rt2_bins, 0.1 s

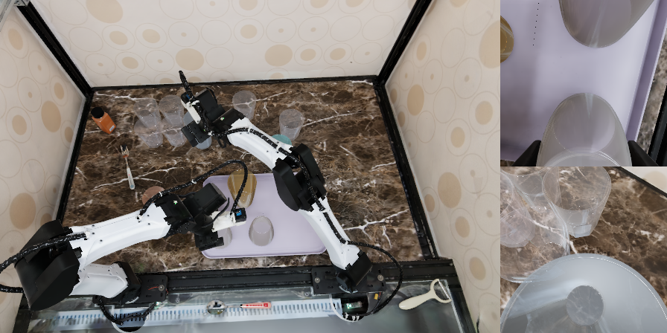R 486 118 108, 52 45 -73, 65 -76 0, 93. L 140 57 68, 4 -31 -95, -99 -16 1, 66. Camera -101 -38 942, 46 -1 -89, -4 -100 -1

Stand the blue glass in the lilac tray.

0 128 128 128 128 127 128 1 127 129 125 129 128 128 186
